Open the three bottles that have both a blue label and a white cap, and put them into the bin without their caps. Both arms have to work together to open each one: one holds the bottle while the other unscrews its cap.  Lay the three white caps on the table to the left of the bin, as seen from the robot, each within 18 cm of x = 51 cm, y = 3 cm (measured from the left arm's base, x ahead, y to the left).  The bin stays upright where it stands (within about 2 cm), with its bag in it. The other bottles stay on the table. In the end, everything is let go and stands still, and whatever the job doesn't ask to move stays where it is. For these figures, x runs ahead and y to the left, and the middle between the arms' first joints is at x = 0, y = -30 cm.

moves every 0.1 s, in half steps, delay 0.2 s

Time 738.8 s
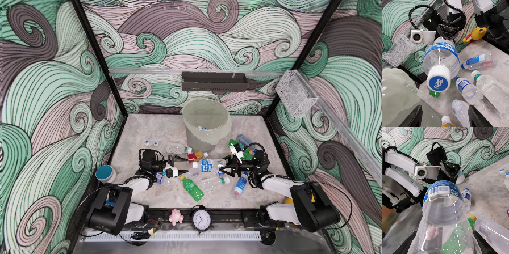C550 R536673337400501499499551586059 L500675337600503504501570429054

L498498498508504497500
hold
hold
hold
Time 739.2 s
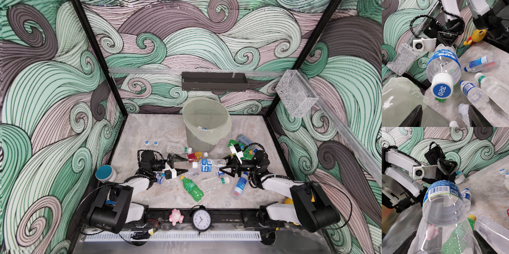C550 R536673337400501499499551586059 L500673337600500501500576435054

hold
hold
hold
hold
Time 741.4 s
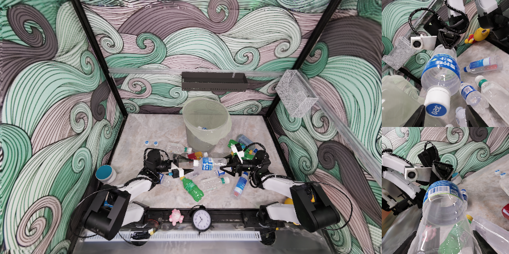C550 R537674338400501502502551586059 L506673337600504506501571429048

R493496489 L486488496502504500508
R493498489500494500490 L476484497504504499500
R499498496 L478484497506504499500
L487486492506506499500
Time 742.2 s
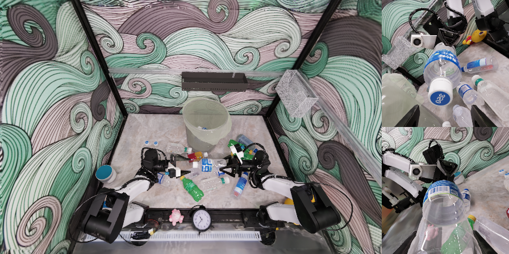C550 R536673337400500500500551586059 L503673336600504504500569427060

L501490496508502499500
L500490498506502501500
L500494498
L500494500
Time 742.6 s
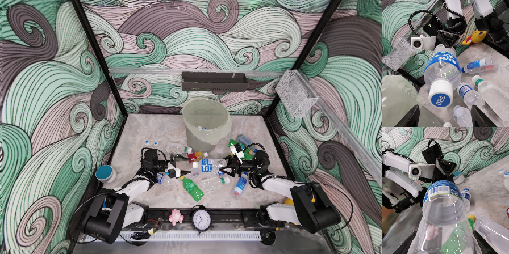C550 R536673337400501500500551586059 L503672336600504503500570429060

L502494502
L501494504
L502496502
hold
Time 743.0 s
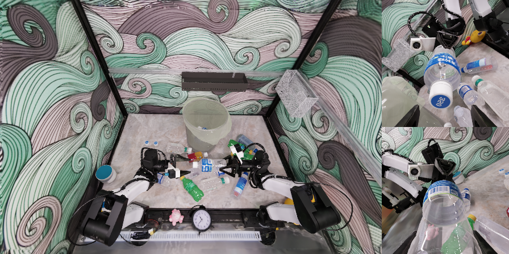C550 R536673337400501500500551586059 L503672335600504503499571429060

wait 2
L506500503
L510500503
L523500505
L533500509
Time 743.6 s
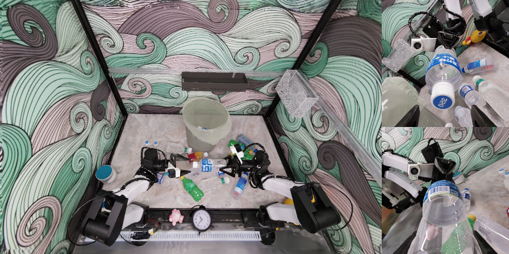C550 R536673337400501500500551586059 L503672336600504503499571430060

L533500507
L527498510
L517498510
L511498510
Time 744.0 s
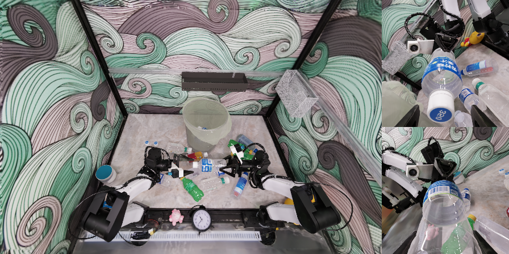C550 R536673337400501500500551586059 L507672335600505501497571430060

L505498509
L503498506
L503500505
L503500505
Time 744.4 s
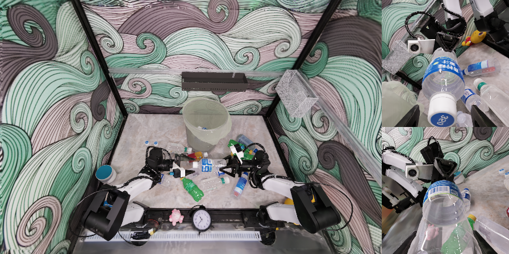C550 R536673337400501500500551586059 L508672336600505502498571430060

L504500503498500498460
L504500503498500498460
L502500500500500500460
L500500498500500500472
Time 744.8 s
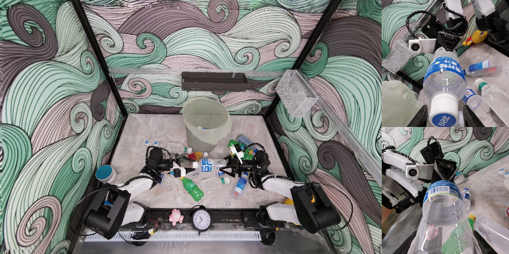C550 R537673337400501500500551586059 L509672336600504502499571430036

L500500498500500500472
L500500498500500500472
L500500498484500500490
L500500498466500499490
L500500498426498498490
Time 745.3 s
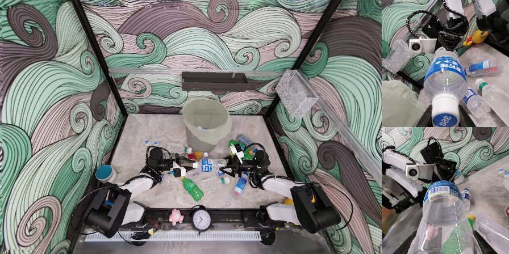C550 R537673337400501500500551586059 L509672337600504502499571429029

L498500498393498497490
L498500498363496497490
L498500498347496497490
L498500498339496498490
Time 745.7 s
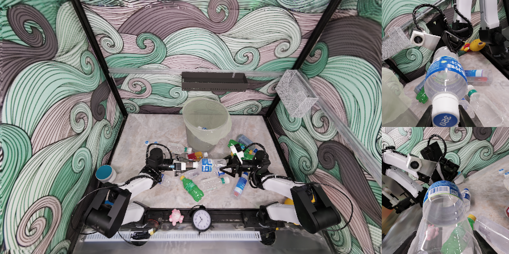C550 R537673337400501500500551586059 L509672337600504502500543410029

L496500497333496497490
L496500497331496497490
L496500497331496497490
L492500497331496497490
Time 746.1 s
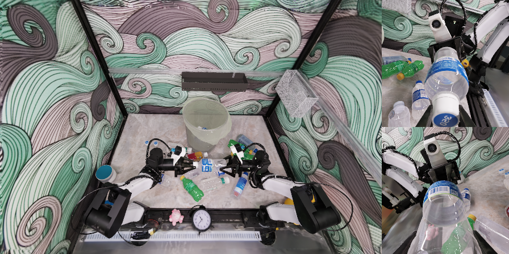C550 R537673337400501500500551586059 L509672337600504502504468405029

L493500495329498496490
R494500497 L481500493337498497490
R495500495 L469500492345500497490
R496500497 L455498490371500496490
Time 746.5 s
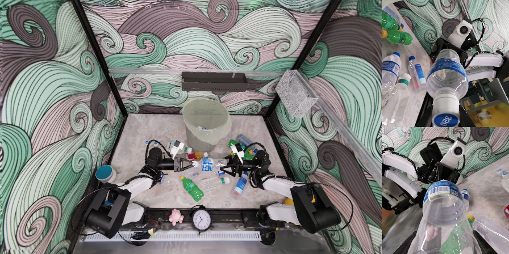C550 R537673337400501501501552586059 L508672338600504504505409459029

L447500491395500498490
L457500488430502498490
L472504486454504498490
L486510484472506500490
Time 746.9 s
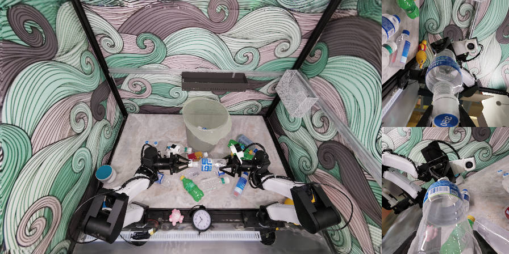C550 R536673337400500501501551586059 L502671338600504505503402518029

L490510486484506500490
L491510489490504501490
L491508493
L491508493
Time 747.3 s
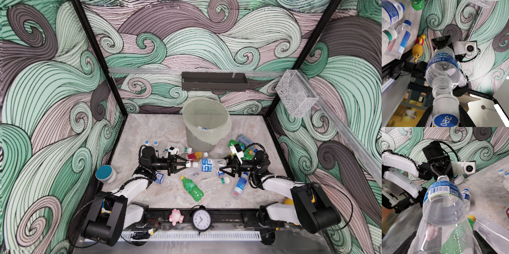C550 R536673337400500500500551586059 L500670337600504503503405533029

L493508493
L497506494
L498502498
hold
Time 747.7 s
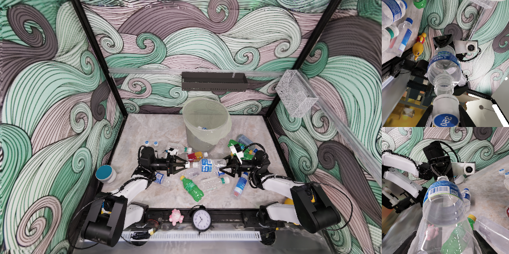C550 R536673337400501500500551586059 L499671336600504502503406535029

hold
hold
hold
hold
R507484505506508501490 L486504514498490502490
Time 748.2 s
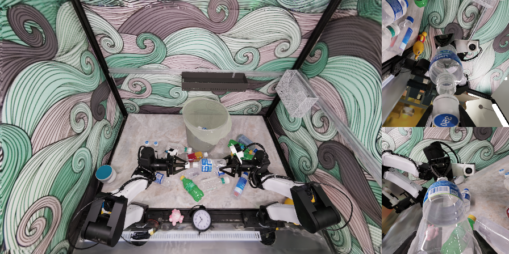C550 R536673337400501500500551586059 L499671336600504501503407536029

R515468508514516500490 L472508526491480505490
R536428517533536496490 L438520552476458511490
R553396528547556494490 L413532571463440517490
R568378536557572486490 L389542589452424524490
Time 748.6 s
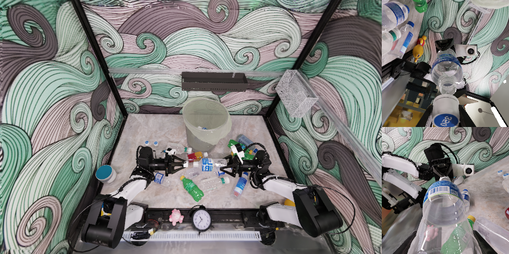C550 R538670337400501503503548588059 L496672338600505507502407537029

R575384543551582479490 L377550598443418530490
R565408568532586472490 L369562597436416536490
R554430588515590468490 L364572594430414539490
R527460625489590464490 L358580589425416544490
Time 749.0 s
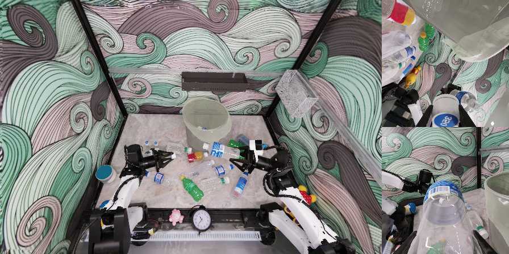C550 R547644338406495534533511594059 L478675353588519543493415553029

R508480646473590464490 L352582588423416546490
R493498667463586461490 L345578585422418552490
R492508673459584458490 L341576583422420554490
R485522666458566456490 L338574578420424555490
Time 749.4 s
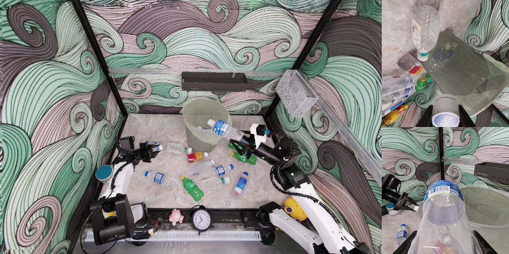C550 R546629354424505564564503576059 L457683369559552562482434573029

R477532652453548457490 L336574572420426555490
R472540631453530461490 L347584566416438549490
R464552616451518463490 L359592557413448542490
R463578592450510467490 L381602544415464529490
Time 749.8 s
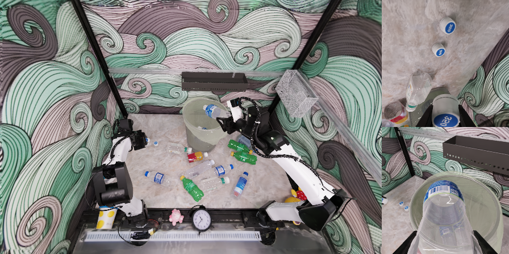C550 R537630383448536577583502555059 L435691387522583552470455584029

R465596576450508467490 L401606529417474519490
R472626555452506469490 L431600502428482510490
R478640545454506469490 L452592485437486505490
R486656530457504472490 L477586462449490503490
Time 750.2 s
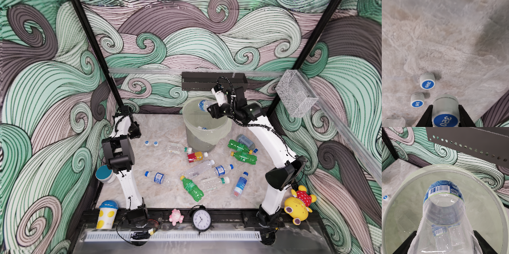C550 R529638403459559570586500551059 L416705404503597524461479590029

R488654525463504475490 L487578460461492503490
R490648517469504479490 L494568457471494502490
R487632520476504485490 L495558467479494503490
R488618516480502487490 L494548471483494504490
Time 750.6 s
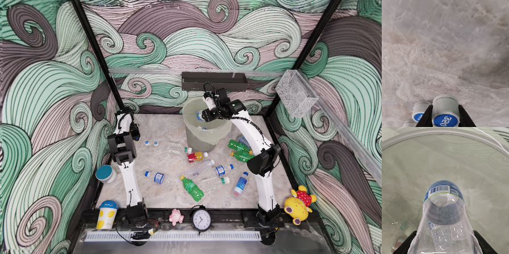C550 R526662410469578555587499550059 L412717405503600506459495591029

R492610515482502487490 L493540477485494504490
R495594509483502490490 L493532481487494504490
R497580504485502490490 L493528481487494504490
R500552500489502492490 L495528479485494504490
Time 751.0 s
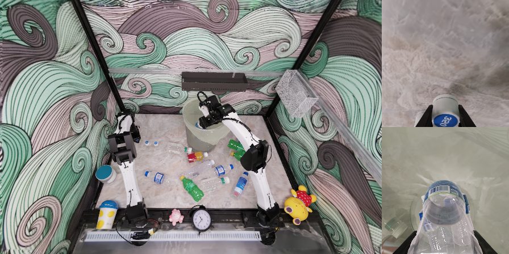C550 R524682412475586544587499550059 L413720403503600504459497591029

R500532500495502495490 L495528477485494504490
R500520498496502497518 L497526477488496502520
R503520496496502497518 L499516482490498501520
R503520496496502497516 L500506488494498501518
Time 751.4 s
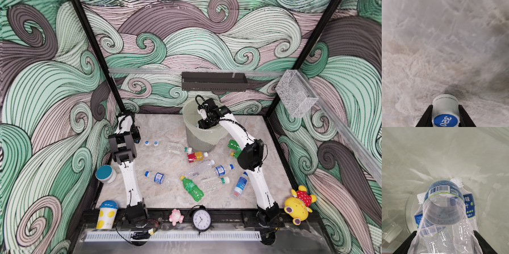C550 R524689413477588541587499550059 L412722403502600502458499591030

R501518496 L501502494
R500514498
R500512498
R500512498
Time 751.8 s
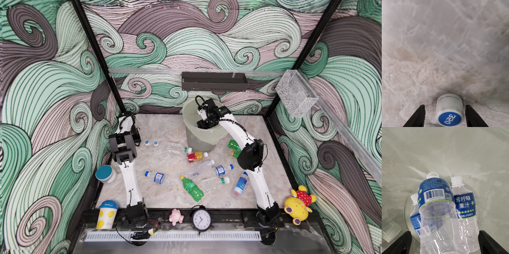C550 R524690412478589540587499550075 L412724401501600499456502590048

R500508500
R498484502504502501500 L502484502
R498466502508502503500 L502470502
R498424498515502508500 L501432492500502500518
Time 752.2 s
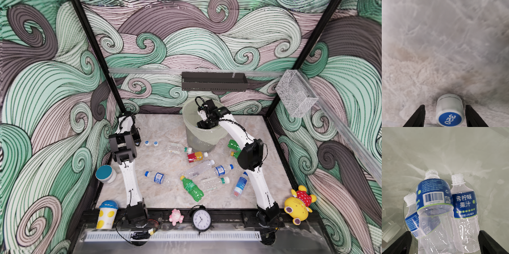C550 R524691412479590539587499549075 L412724400501600498456502590048

R501382496523502511500 L501400482502502500518
R506338487530500516500 L500374456502500500521
R513306478536500519500 L499350433504500501512
R519298466537500521500 L499354435508500501506
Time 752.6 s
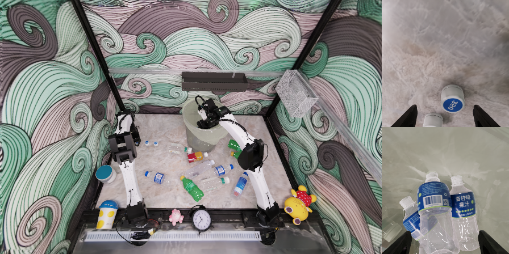C550 R524687412478588542587499549075 L412718399501600496456504590068

R522312457536500519500 L500380439506502501500
R530342442534498519500 L504432460
R536364432533498521500 L503470476
R546378416535498521500 L504486488
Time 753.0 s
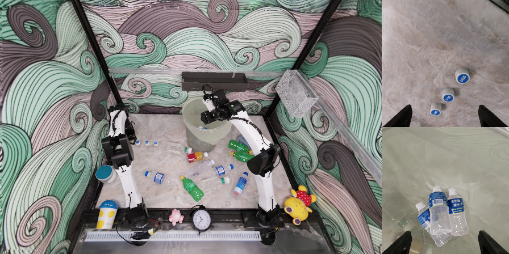C550 R527659407470577556587499549075 L411699391500600499454501589076

R549370410543496526500 L501484494
R541380425543496526500 L501484496
R530394444539496524500 L500484498
R509424477528496518500 L500484498
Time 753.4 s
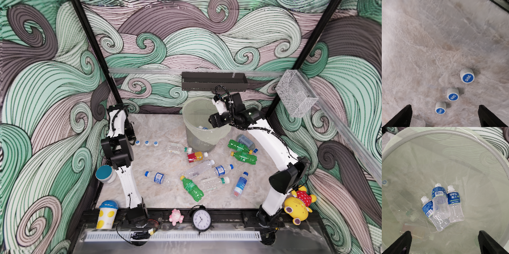C550 R537644389464566566587499549075 L412698389501600497455503589076

R499458496517496510500 L500484500
R494478503509496507500 L500486500
R496484501507498505500 L500488500
R496482499505498505500 L500494500
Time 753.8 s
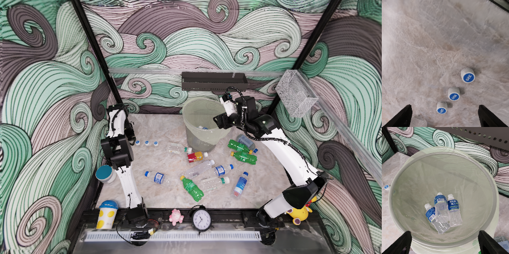C550 R538637386460557572587499549075 L412697389501600497456503590076

R498480500505498505500
R498480500505498505500
R498482498506498503500
R500484498
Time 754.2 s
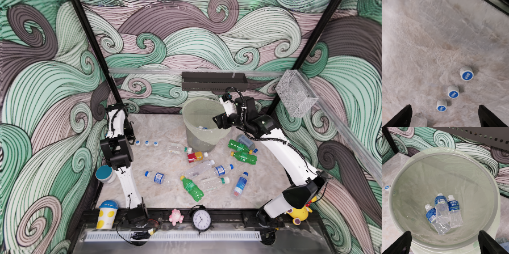C550 R538637387459556572587500549075 L412696388501600498456502590076

R502486498
R503488496
R502490498
R502492498
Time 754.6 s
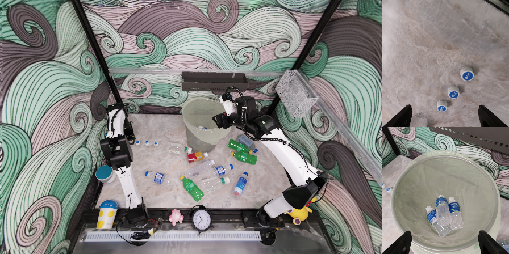C550 R537636387458555572587500550075 L412696388501600498456502590076

R502494500
hold
hold
hold
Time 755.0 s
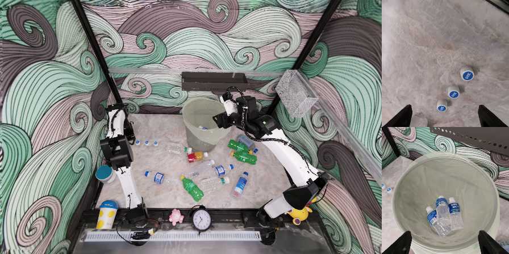C550 R538635386458554573587500550075 L412696388501600498456502590076

hold
hold
hold
hold
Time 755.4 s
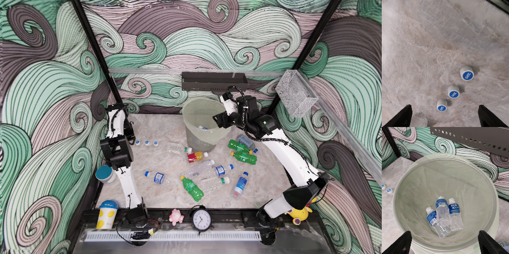C550 R538635387458554573587500550075 L412696388501600498456502590076

hold
hold
hold
R500504498
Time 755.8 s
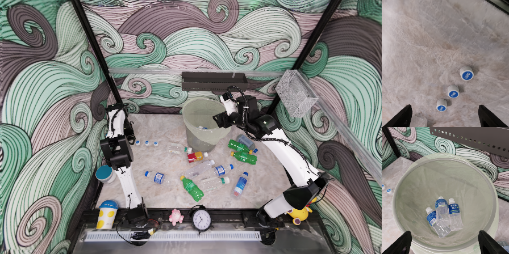C550 R538635387458554573587500550075 L412696389501600499456502590076

R500504498
hold
hold
hold
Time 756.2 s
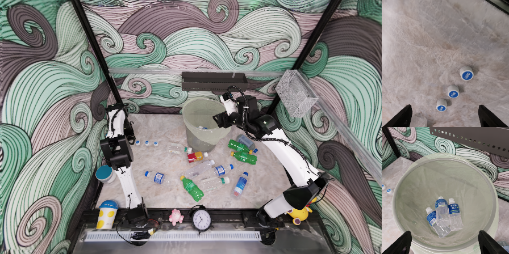C550 R538635387458554573587500550075 L412696389501600499456502590076

done
